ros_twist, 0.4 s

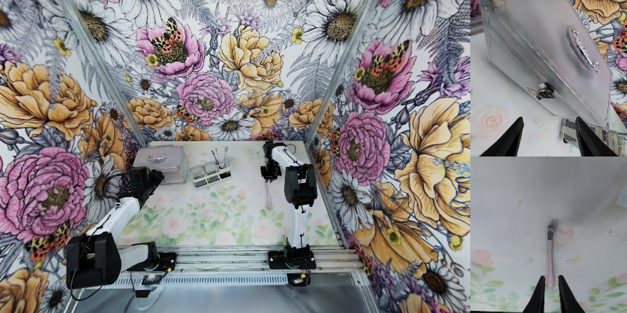R 377 -246 76, -6 0 -100, 3 -100 0, 18. L 349 339 151, 78 8 -62, 52 -63 57, 65. Camera -149 -51 902, 65 -1 -76, -1 -100 0

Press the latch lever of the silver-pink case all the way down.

right_twist: {linear: {x: 0.002, y: 0.000, z: 0.000}, angular: {x: 0.00, y: -0.01, z: 0.00}}
right_gripper: {position: 0.018}
left_twist: {linear: {x: -0.009, y: 0.014, z: -0.007}, angular: {x: 0.53, y: -0.05, z: -0.40}}
left_gripper: {position: 0.065}
